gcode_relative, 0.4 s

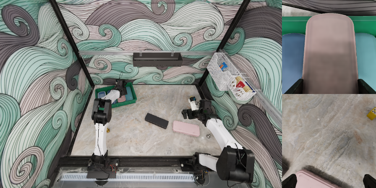R 330 -306 147, 65 13 -75, 18 -98 -1, 94. L 585 260 81, 65 20 -73, 28 -96 -1, 74. Camera -128 50 895, 65 1 -76, 1 -100 -1

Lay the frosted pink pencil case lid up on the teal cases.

T1 G91 G1 X0.0 Y0.0 Z0.0 A0.0 B0.0 C0.0 S93.7
T2 G91 G1 X-4.5 Y-1.1 Z-12.0 A0.0 B0.0 C0.0 S33.4
